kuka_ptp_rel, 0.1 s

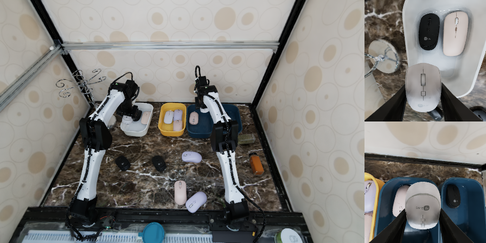R joints 12 146 147 -60 14 7, 596 -210 130, 52 -12 -84, -1 -99 14, 58. L joints -13 144 146 -84 -13 -4, 506 234 118, 18 19 -96, -10 -97 -21, 58. Camera -167 -97 858, 66 2 -75, 2 -100 0

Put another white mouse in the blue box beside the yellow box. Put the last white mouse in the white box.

R: PTP_REL {A1 -0.07, A2 -0.37, A3 -2.57, A4 2.00, A5 -0.03, A6 0.10}
R: GRIP(45.0)
L: PTP_REL {A1 0.04, A2 -0.20, A3 -2.41, A4 1.35, A5 0.11, A6 0.16}
L: GRIP(45.4)
